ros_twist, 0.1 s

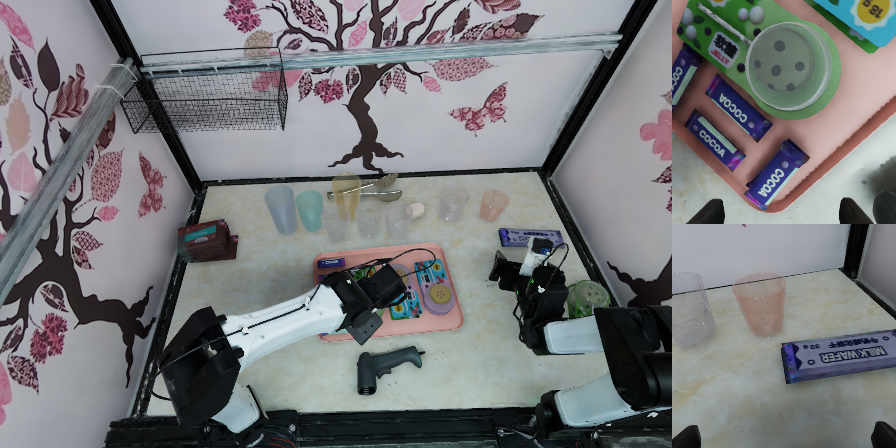R 366 -321 96, 94 -14 -30, -17 -98 -6, 90. L 216 83 104, 35 1 -94, -68 -69 -26, 61. Camera -120 76 886, 60 5 -79, 2 -100 -5

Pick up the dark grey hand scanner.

right_twist: {linear: {x: 0.000, y: 0.000, z: 0.000}, angular: {x: 0.00, y: 0.00, z: 0.00}}
right_gripper: {position: 0.090}
left_twist: {linear: {x: -0.067, y: -0.098, z: 0.005}, angular: {x: 0.02, y: 0.35, z: -0.41}}
left_gripper: {position: 0.060}
